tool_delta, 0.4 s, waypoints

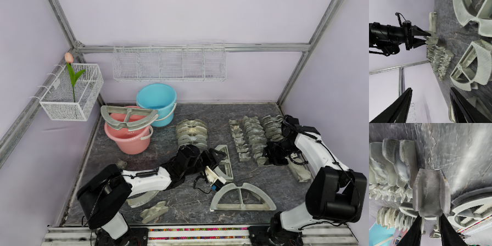R 366 755 407, -25 96 11, 8 13 -99, 30. L 149 697 381, 86 31 40, -31 95 -7, 66. Camera 864, 0 77 64, 100 0 0

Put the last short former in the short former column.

R526502517487498505470 L520519499492501523501
